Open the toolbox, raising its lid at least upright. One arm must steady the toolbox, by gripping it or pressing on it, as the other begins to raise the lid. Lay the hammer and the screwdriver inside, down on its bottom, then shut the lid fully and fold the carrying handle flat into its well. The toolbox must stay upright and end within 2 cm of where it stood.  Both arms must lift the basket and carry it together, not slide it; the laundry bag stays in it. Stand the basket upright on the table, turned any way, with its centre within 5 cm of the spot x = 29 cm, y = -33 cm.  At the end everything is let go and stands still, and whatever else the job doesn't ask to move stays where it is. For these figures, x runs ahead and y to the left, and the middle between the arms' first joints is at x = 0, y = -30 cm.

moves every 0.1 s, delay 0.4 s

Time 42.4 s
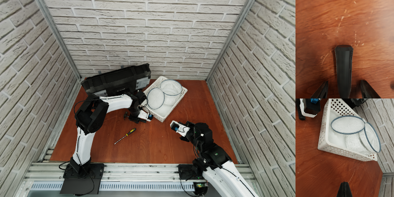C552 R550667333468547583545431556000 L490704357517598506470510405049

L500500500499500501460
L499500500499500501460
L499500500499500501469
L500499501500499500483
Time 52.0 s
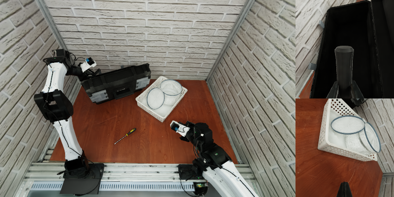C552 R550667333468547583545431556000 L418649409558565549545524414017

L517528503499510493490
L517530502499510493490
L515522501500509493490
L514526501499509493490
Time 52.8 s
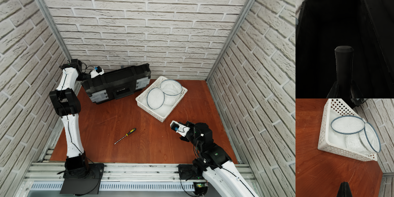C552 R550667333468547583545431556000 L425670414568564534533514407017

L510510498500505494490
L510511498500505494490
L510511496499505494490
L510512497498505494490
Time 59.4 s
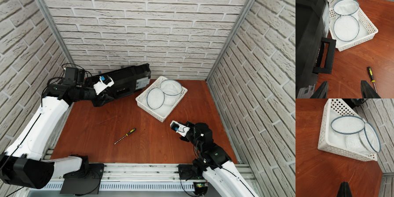C552 R550667333468547583545431556000 L457632352562563547552513415049

L500518496505492500500
L502528490504493500500
L500519495504493500500
L500518496505493500500
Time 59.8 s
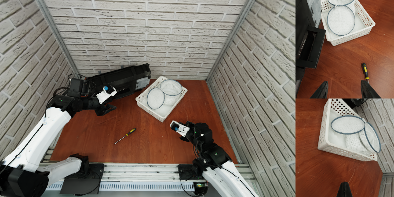C552 R550667333468547583545431556000 L459642345560566546553510416049

L500519497506492499500
L501529492504492499500
L499520497505492499500
L500518499505492499500
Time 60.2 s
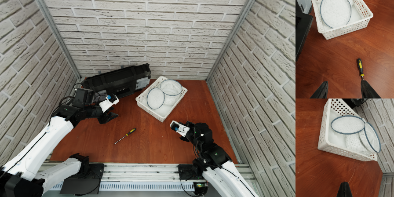C552 R550667333468547583545431556000 L461652340559568544554507416049

L500520499506492499500
L501528494505493499500
L499520498505493499500
L499518500506492498500
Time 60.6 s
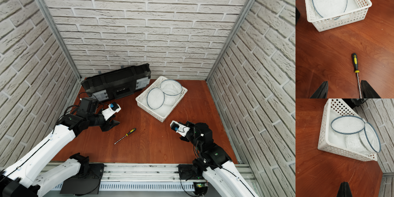C552 R550667333468547583545431556000 L462663334557570542556504417049

L500519499506492498500
L500526495505493498500
L499520498505493498500
L499515502506492497500
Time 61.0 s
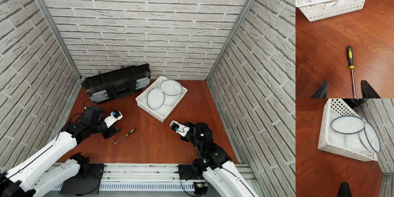C552 R550667333468547583545431556000 L463673328556572541557502418049

L499510504507492497500
L499509504507493497500
L499508505506493497500
L499505507507493497500
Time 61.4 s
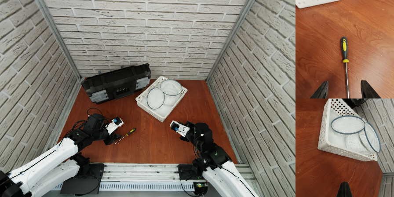C552 R550667333468547583545431556000 L463683323555574539558500418049

L499503507507494497500
L499501508507494497500
L499501508507494498500
L499502507506495498500
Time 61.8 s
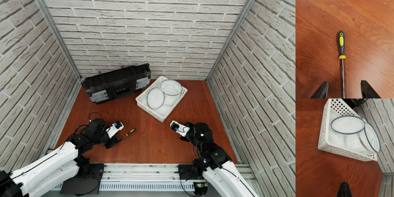C552 R550667333468547583545431556000 L463689320554574539560499420049

L499502506506495498500
L499500508506495498500
L499498509507495498500
L499495510507495497500
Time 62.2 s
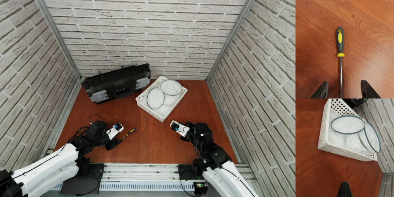C552 R550667333468547583545431556000 L464691319554574540560499420049

L499495510507495497500
L499495510506495498500
L499495510506495498500
L499496509505496498500
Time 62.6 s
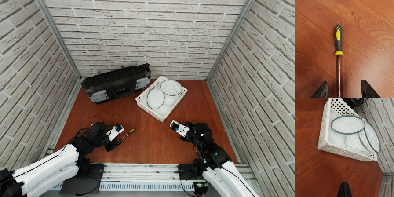C552 R550667333468547583545431556000 L464693318554574540561499420049

L499496506504497498500
L500498504503499499500
L500498502
hold
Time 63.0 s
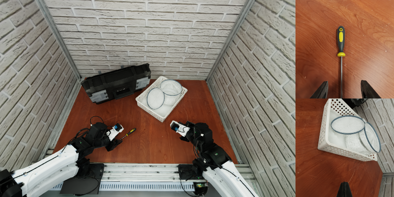C552 R550667333468547583545431556000 L463692320553573543562500422049

hold
hold
hold
L504511502
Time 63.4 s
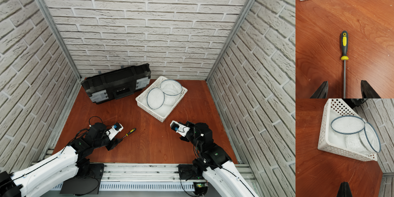C552 R550667333468547583545431556000 L463691321554570547564502423049

L507520505
L507520506
L509515508
L512505512504500497500
L513501514505500496500
L511502511504500496500
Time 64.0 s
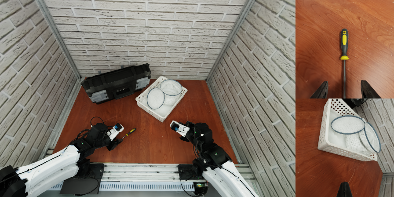C552 R550667333468547583545431556000 L464696321553572545564501423049

L509502509504499497500
L509501509503500497500
L509501508503499497500
L508502508502499498500
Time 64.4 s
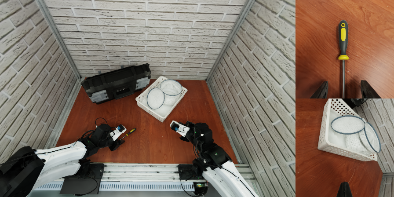C552 R550667333468547583545431556000 L466702322552574543563501422049

L508501507502499498500
L505500506
L503499504
L502499502
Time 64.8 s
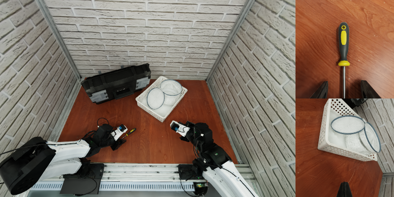C552 R550667333468547583545431556000 L467703324553573544563502422049

L501499501
L501499501
L502499501
L502500501
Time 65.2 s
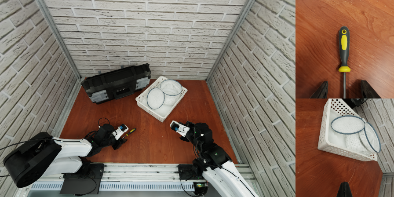C552 R550667333468547583545431556000 L469704325554571546563502423049

L502499501
L501499502
hold
hold
L501499501500500500460
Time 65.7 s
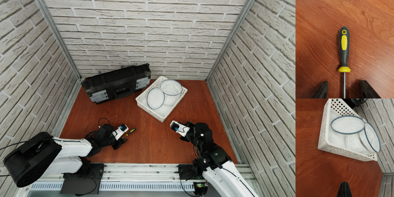C552 R550667333468547583545431556000 L469704325553571546564502423049

L501499501500500500460
L500500501500500500469
L500500500500500500489
hold
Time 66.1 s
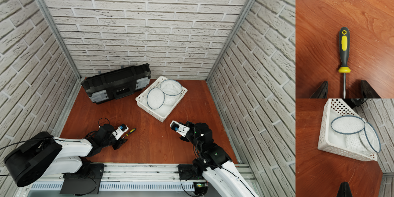C552 R550667333468547583545431556000 L469704326553571546564502423040

hold
hold
L498486498
L497472497
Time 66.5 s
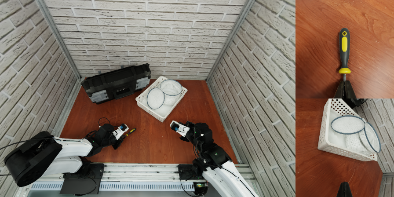C552 R550667333468547583545431556000 L469704326554571546564502423003

L496459497
L495457495
L492480491495501504497
L491501488493501505497
L492512489493501505497
L495508493496501503497
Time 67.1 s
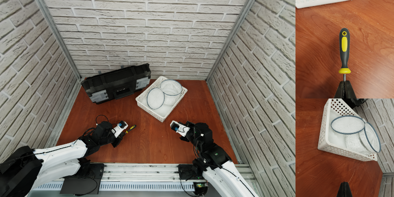C552 R550667333468547583545431556000 L470692327556566550564504423003

L498502497
hold
hold
L501498500
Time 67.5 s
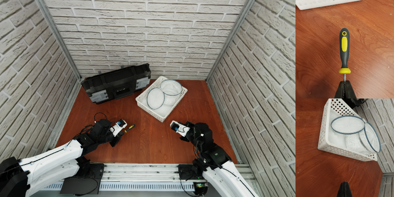C552 R550667333468547583545431556000 L468689325554570547564502423003

L501498500
hold
hold
hold
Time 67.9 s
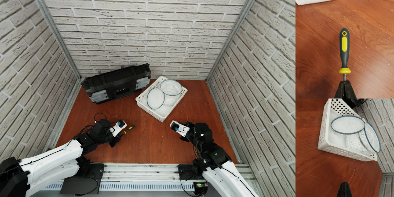C552 R550667333468547583545431556000 L468690324553572545564502423003

hold
L486495505498495502497
L473491509496491504497
L462486512495488506497
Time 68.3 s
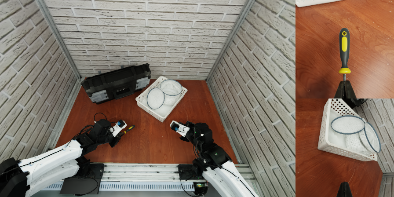C552 R550667333468547583545431556000 L468689324554571545563502422003

L473489507495492505497
L472492501493493506497
L467494498492493507497
L459490501492490508497
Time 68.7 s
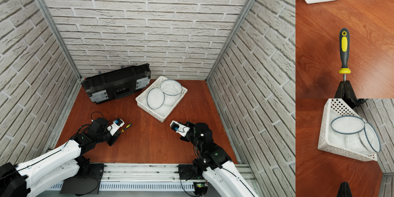C552 R550667333468547583545431556000 L463688327549572549569502427003

L470491499494493506497
L472492496493494506497
L469492494492493506497
L461487496492490507497
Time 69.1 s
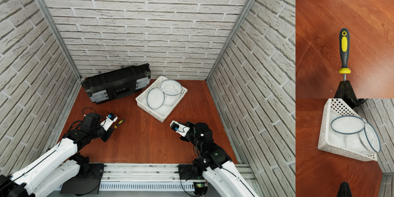C552 R550667333468547583545431556000 L452683331539576551577503436003

L472489496494493505497
L472491494493494505497
L469493492492493505497
L460489494492490506497
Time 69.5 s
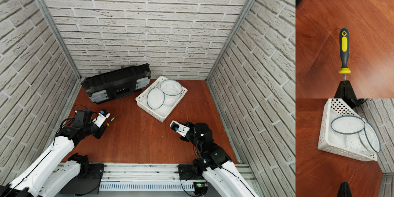C552 R550667333468547583545431556000 L441680332529580552584505446003

L473491495494494504497
L473493494493495504497
L470492494493494504497
L462488496494491504497
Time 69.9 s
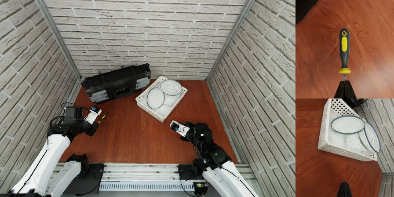C552 R550667333468547583545431556000 L429675333518583553589509456003

L473490497495495503497
L475492500495496503497
L473491503495496502497
L464487507496494503497
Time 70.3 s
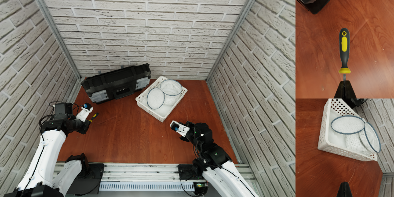C552 R550667333468547583545431556000 L418671333509586551593511465003

L473490505497496502497
L479491512498499502497
L481490518
L475487527499500501497
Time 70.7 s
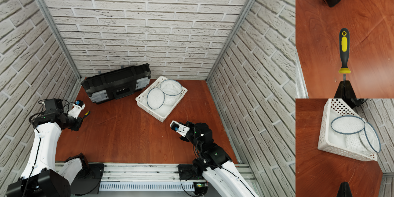C552 R550667333468547583545431556000 L407668334502588548595513473003

L480490521
L485491524500501501497
L487491529501503501497
L484489538501504501497
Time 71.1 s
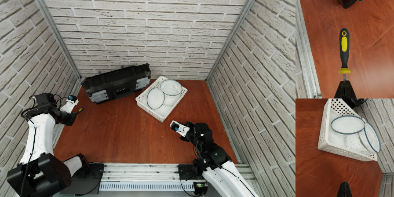C552 R550667333468547583545431556000 L400665338498588547596515475003

L488492530501503501497
L492493532501505501497
L496494535502507501497
L496493544502509501497
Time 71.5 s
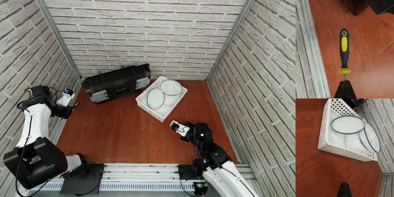C552 R550667333468547583545431556000 L392662348497588547596516475003

L499497533502507500497
L503497534502509500497
L507497537502511500497
L509496546503513500497
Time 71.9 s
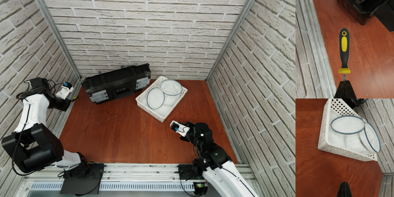C552 R550667333468547583545431556000 L388660358497587549594519472003

L509500535502511499497
L510502533502512499497
L512501536502514500497
L515501544503517500497
